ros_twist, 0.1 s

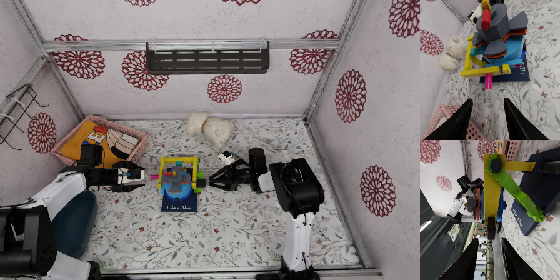R 322 -71 123, -16 99 -2, 8 -1 -100, 37. L 332 192 146, 34 -73 -60, -88 -3 -48, 52. Camera -136 -55 900, 65 -1 -76, -2 -100 0

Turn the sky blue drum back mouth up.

right_twist: {linear: {x: -0.008, y: 0.071, z: -0.006}, angular: {x: -0.01, y: 0.00, z: 0.06}}
right_gripper: {position: 0.026}
left_twist: {linear: {x: 0.026, y: -0.077, z: -0.045}, angular: {x: 0.00, y: 0.40, z: -0.04}}
left_gripper: {position: 0.052}
